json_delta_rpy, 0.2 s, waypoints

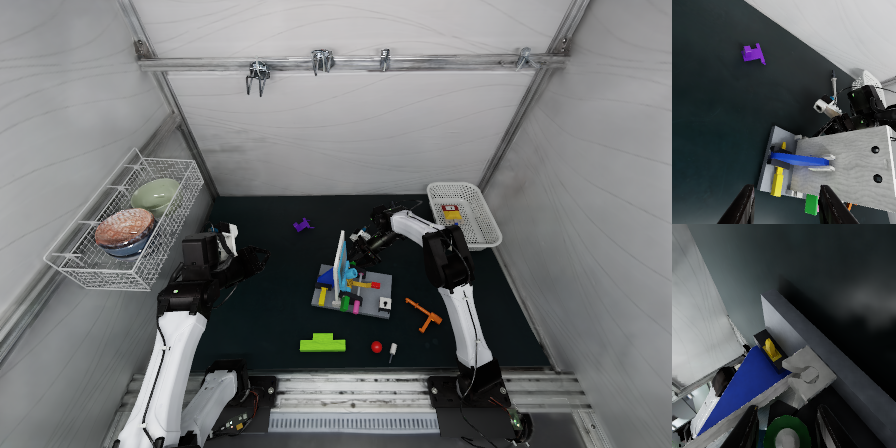R 362 -5 67, -35 78 -52, -10 -58 -81, 35. L 264 242 256, 72 -41 -57, 4 -79 62, 44. Camera -134 37 862, 65 1 -76, 0 -100 -1

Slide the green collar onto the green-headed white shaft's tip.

{"right": {"position": {"x": 0.5, "y": -18.4, "z": 13.7}, "rotation": {"roll": 0.1, "pitch": -0.6, "yaw": 0.1}, "grip": 0.36}, "left": {"position": {"x": 0.0, "y": -0.1, "z": 0.6}, "rotation": {"roll": 0.2, "pitch": 0.1, "yaw": -0.4}}}
